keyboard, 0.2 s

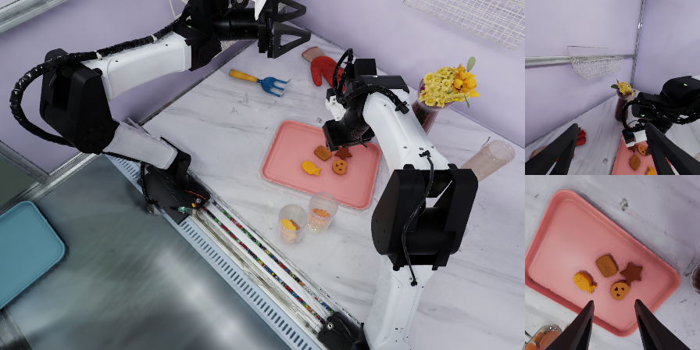R 186 619 417, -6 98 21, 96 0 27, 53. L 72 371 544, 100 1 2, 2 -2 -100, 83. Camera 716, -2 88 47, 100 2 0

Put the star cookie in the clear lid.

R> d8 f5 w4 e5
